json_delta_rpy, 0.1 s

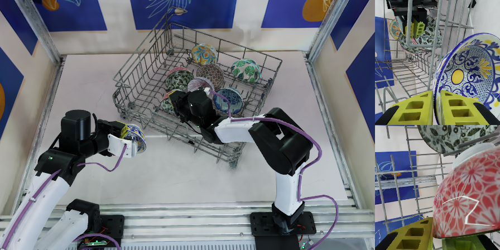R 413 50 151, 75 60 -29, -23 -17 -96, 6. L 241 186 219, 66 -50 -57, -59 13 -80, 4. Camera -179 -4 938, 52 0 -86, -2 -100 -1

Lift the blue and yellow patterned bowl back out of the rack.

{"right": {"position": {"x": 0.9, "y": 0.2, "z": -1.0}, "rotation": {"roll": -0.6, "pitch": 0.6, "yaw": 0.0}, "grip": 0.00}, "left": {"grip": 0.00}}
